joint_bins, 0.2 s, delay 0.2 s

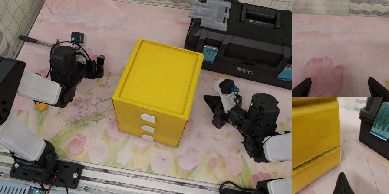R joints 15 85 10 51 -32 -12, 281 -138 64, 62 70 -36, 74 -67 -3, 0. L joints -6 91 22 43 -4 -3, 382 273 59, 89 -3 -45, -1 -100 4, 93. Camera -107 0 744, 47 7 -88, 16 -99 1

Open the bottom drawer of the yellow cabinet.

131 138 145 117 115 122 0 128 128 128 128 128 128 255
